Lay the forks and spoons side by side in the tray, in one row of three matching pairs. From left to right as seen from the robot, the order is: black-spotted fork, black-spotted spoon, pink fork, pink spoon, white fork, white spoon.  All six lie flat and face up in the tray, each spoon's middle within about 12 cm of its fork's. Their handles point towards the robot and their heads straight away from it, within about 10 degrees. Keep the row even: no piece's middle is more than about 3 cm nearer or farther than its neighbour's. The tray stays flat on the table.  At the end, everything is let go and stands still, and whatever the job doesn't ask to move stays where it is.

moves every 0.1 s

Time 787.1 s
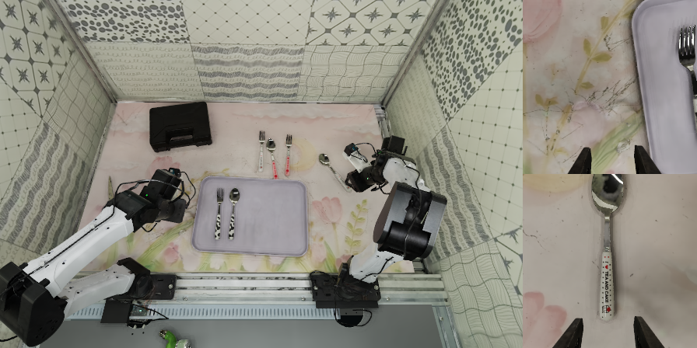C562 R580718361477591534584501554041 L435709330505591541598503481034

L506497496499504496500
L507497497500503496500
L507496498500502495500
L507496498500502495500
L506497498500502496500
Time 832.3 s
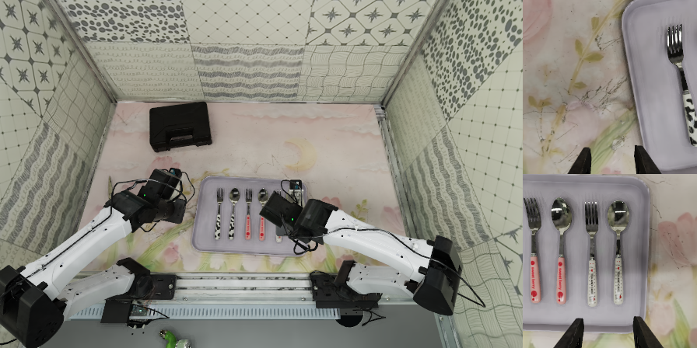C562 R524701317501591541600499500039 L437708330509591540598500478034

hold
hold
hold
hold
hold
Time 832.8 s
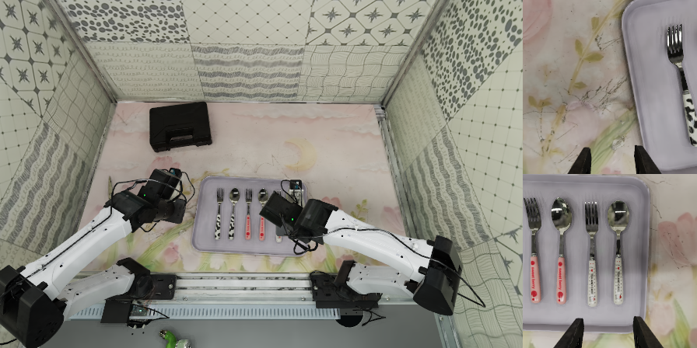C562 R524701317501591541600499500039 L437708330509591540598500478034

done
